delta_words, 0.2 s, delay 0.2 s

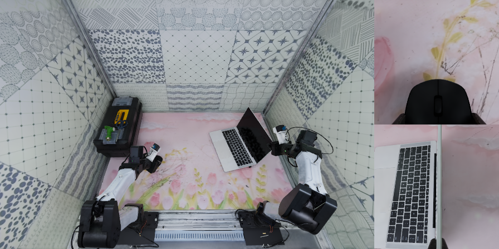R 452 720 434, -25 71 66, 96 13 23, 3. L -183 833 391, 35 78 52, 83 0 -56, 56. Camera 907, 0 78 63, 100 0 0

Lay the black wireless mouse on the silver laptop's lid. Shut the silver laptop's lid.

R left 7 up 3 near 6 tipaway 4 ccw 8 tipright 3 close 3 L tipaway 0 close 41
